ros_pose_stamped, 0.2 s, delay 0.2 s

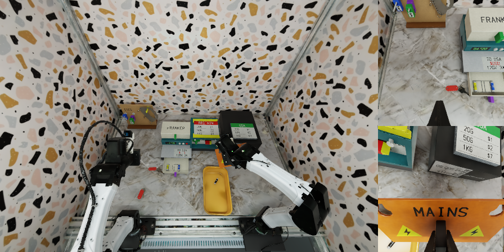R 292 -184 180, 53 -24 -81, 6 -94 32, 12. L 268 303 249, 70 0 -71, -1 -100 0, 0. Camera -100 59 905, 63 -2 -78, -1 -100 2
right_pose: {position: {x: 0.2925, y: -0.1844, z: 0.1797}, orientation: {x: 0.949, y: 0.074, z: 0.269, w: 0.150}}
right_gripper: {position: 0.0117}
left_pose: {position: {x: 0.2685, y: 0.3033, z: 0.2489}, orientation: {x: 0.925, y: -0.002, z: 0.379, w: 0.002}}
left_gripper: {position: 0.0000}

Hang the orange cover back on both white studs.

right_pose: {position: {x: 0.3289, y: -0.1190, z: 0.1881}, orientation: {x: 0.873, y: 0.039, z: 0.475, w: 0.106}}
right_gripper: {position: 0.0000}
left_pose: {position: {x: 0.2688, y: 0.3032, z: 0.2489}, orientation: {x: 0.926, y: -0.002, z: 0.379, w: 0.002}}
